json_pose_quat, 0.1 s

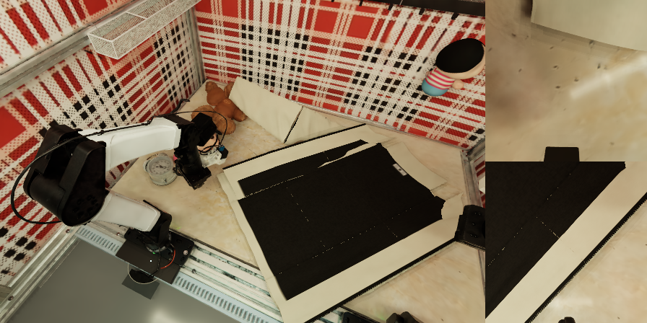R 218 -340 236, 41 0 -91, 1 -100 0, 0. L 191 281 68, 4 0 -100, -49 -87 -2, 17. Camera -116 -7 700, 55 24 -80, 40 -92 0
{"right": {"position": [0.218, -0.340, 0.236], "rotation": [0.000, -0.978, -0.004, -0.208], "gripper": 0.000}, "left": {"position": [0.191, 0.281, 0.068], "rotation": [0.006, -0.967, 0.253, -0.019], "gripper": 0.017}}

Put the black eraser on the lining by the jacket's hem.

{"right": {"rotation": [0.001, -0.978, -0.004, -0.208]}, "left": {"position": [0.183, 0.239, 0.084], "rotation": [0.003, -0.963, 0.271, 0.005], "gripper": 0.002}}
